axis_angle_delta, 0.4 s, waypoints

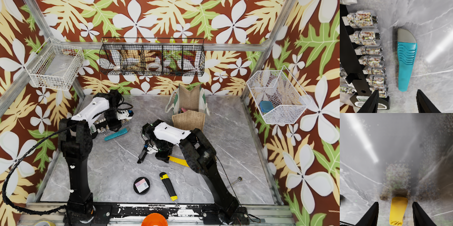R 268 -48 20, -10 -27 -96, 96 -27 -2, 45. L 427 263 74, 5 12 -99, -87 -49 -10, 50. Camera -120 -56 886, 63 0 -78, 1 -100 0

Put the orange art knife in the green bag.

right position: 0.5 -0.1 -0.7; rotation: -0.28 -0.70 -0.66 1.5; gripper: 4.6
left position: 0.0 0.0 0.0; rotation: 0.98 -0.18 0.03 0.1; gripper: 5.1
